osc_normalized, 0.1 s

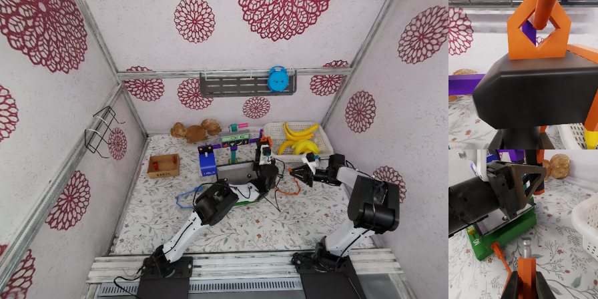R 350 -260 137, 40 86 -32, 87 -47 -17, 15. L 454 -113 171, 100 8 3, 8 -100 1, 28. Camera -121 67 881, 64 -1 -77, -3 -100 -2

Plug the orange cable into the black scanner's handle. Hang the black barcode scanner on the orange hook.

[0.000, 0.000, 0.000, 0.000, 0.000, 0.000, 1.00, -0.011, -0.016, 0.001, -0.036, 0.030, -0.007, 1.00]
